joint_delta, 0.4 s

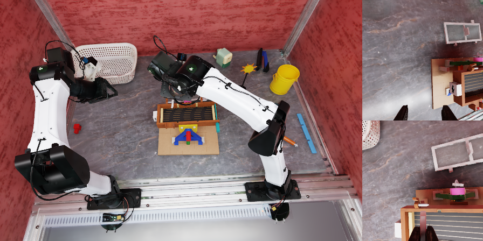R joints 55 117 129 -74 19 60, 319 53 241, 51 14 -85, -10 -97 -22, 5. L joints 12 84 87 -73 31 6, 322 283 241, 38 -44 -81, -8 -89 44, 35. Camera -133 34 831, 49 0 -87, -5 -100 -2

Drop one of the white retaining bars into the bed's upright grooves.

R539553493431573469495 L513486488479513541501
